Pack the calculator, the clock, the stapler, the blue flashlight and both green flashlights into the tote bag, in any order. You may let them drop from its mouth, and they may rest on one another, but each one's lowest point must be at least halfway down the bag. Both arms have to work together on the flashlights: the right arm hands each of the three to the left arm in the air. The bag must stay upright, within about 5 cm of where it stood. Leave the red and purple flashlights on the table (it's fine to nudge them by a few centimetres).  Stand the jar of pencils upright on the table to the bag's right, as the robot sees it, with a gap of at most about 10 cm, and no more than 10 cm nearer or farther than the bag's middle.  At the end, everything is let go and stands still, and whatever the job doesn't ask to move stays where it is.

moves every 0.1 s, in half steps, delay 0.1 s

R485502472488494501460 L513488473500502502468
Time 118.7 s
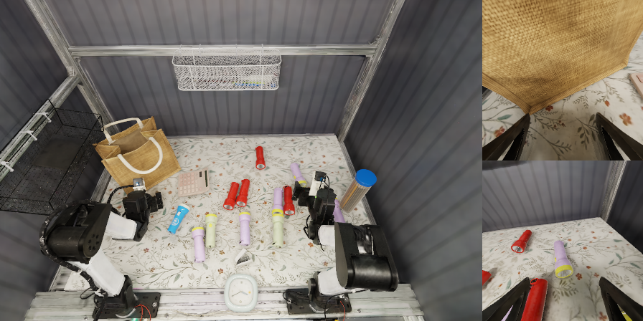C550 R565693381501531595600509496091 L397711380471547583596512527091

R469504447476488502460 L526474444500504502468
R448506404459478504460 L565450420499518512484
R427518374441470504460 L597428416502532520500
R413546348423462504460 L624430426497548532500
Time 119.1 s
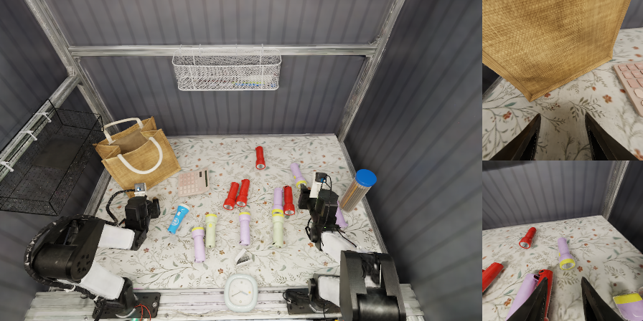C550 R561688374497536593600509500033 L404706371477546586597513519060

R410564336411460505477 L630446433490556543500
R413564326405460504500 L631464435484562555500
R414560318405460504500 L632470433486566561500
R417550312407462503500 L628460429493568564500
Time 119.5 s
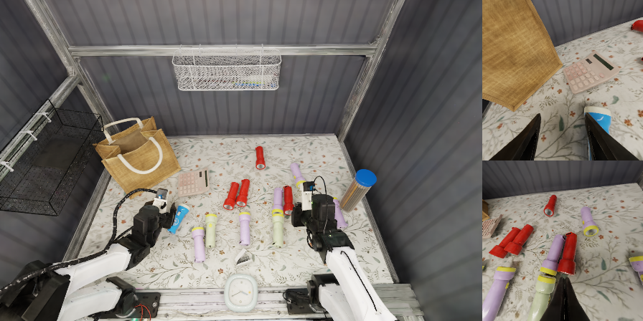C550 R547691353479564574598514516000 L429695361502543590594529484060

R421540311409466503500 L627452423502572562500
R427530314413468503500 L616458407508574563500
R432522318415472501500 L609462397514576564500
R443516333422476500500 L598470385520576560500
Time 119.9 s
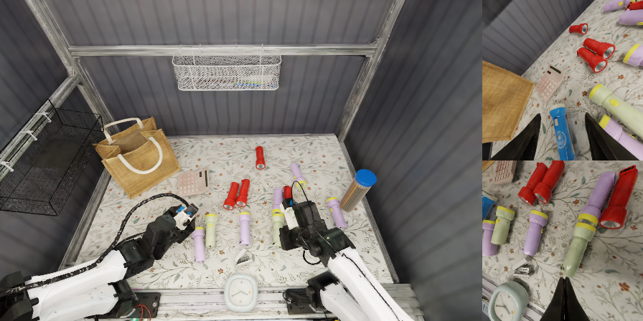C550 R532695327464586537591524532000 L453689346529547584567552448060

R447508348428480501500 L591472381526578559500
R458500377439488502500 L575478375531578553500
R462494398449492503500 L563478374535578550500
R470488424462496502500 L549484372540578544500
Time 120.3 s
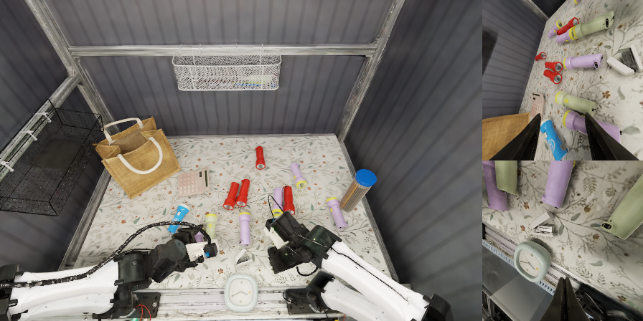C550 R523698305463593500586535537000 L470688324553550569520571433060

R474486441470498503500 L540490369544578541500
R482486464481500504500 L526498368547578535500
R490486479488502503500 L516510365549578533500
R493486489494502503500 L507534378547572531500
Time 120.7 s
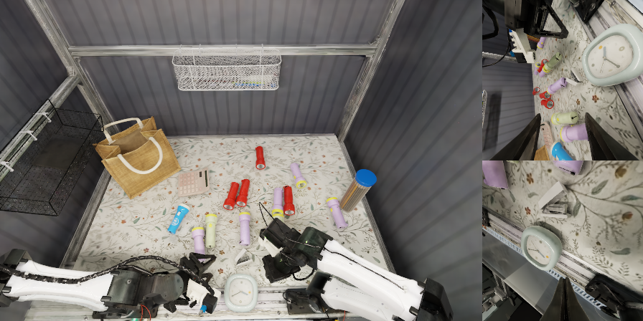C550 R519699297463592487585540534000 L478688299572551548476582449060

R495486493 L505552390545566529500
R497486494 L508568439532542517500
R497486494 L519570474521522506500
R497488494 L522552498511506495500
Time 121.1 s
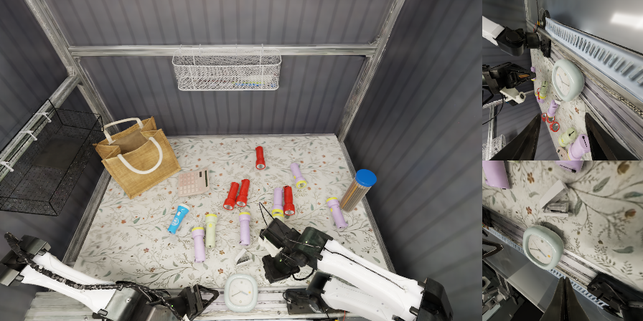C550 R519698297462591486585541532000 L478699282577556531448583479060

R499494494 L528524499501502486500
R500498496 L531486495496502479500
L529472495496500479500
L519476494496500483500
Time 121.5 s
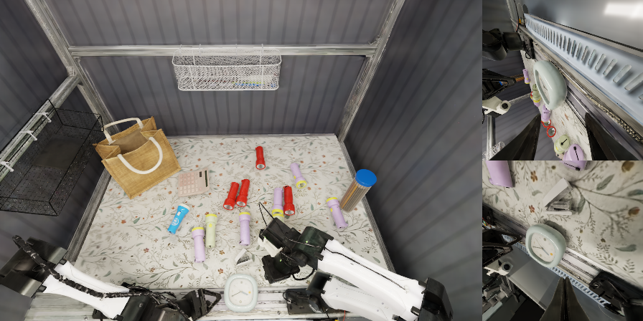C550 R519697296461591485585542532000 L479707283576556532446583483060

L512484497497500490500
L508490499499500494500
L506492499
L504494500
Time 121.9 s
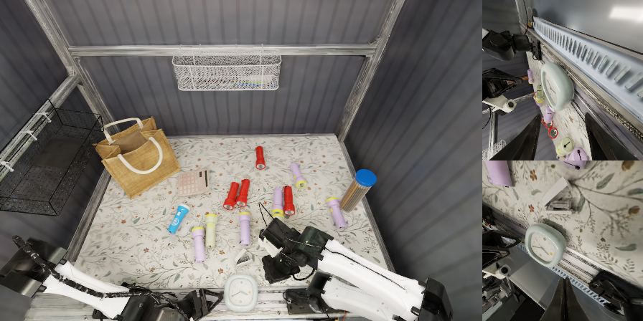C550 R519697296461591485585541532000 L481706282578554531449584483060

L502496500
hold
hold
hold
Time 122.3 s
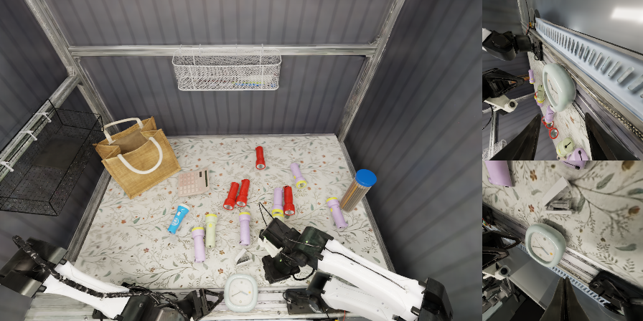C550 R519697296461591485585541532000 L481705282579553531450585482060

hold
R492530499 L508510501
R486560495 L516522502
R481586492 L520528500
R479598492 L518522498
R474576501 L520510498497502494500
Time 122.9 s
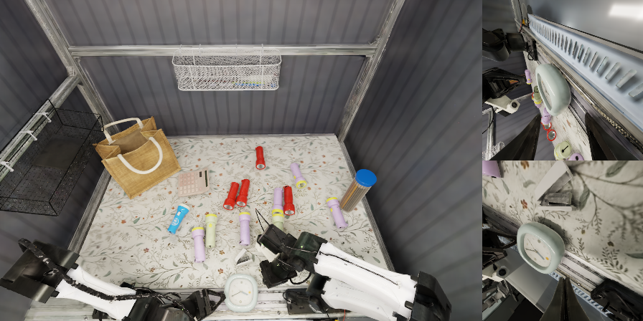C550 R517705294462591482585541533000 L482710283577555532447583483060

R471556507506504505500 L520506500497502492500
R477534512508506505500 L520508502
R485524511508504505500 L522510504
R495518508506504503500 L527510507
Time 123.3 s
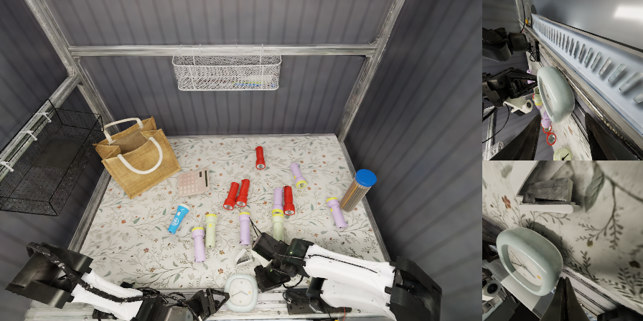C550 R514713293462591482585542532000 L486710284579552532451585482060

R504518504 L535510510
R508518501 L541510508501504506500
R510518501 L543510508501504506500
R510518501 L542508506499506506500
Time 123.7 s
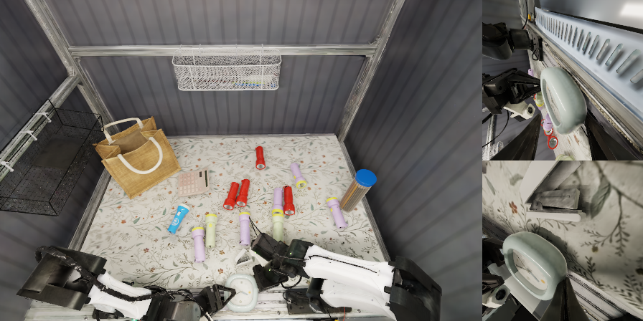C550 R513713294460590484584543532000 L491710287580551533453586481059

R506512499 L539504508499506506500
R500504500 L538498506499504506500
L536492506499504506500
L532482503
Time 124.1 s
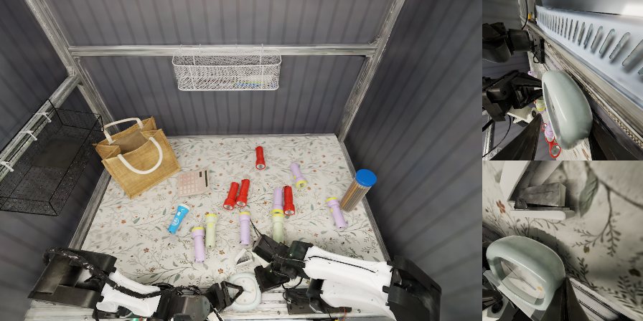C550 R514715294462591485586541532000 L496710288579552532451585481059

L530472503
L524472500
L520472498
L518472498
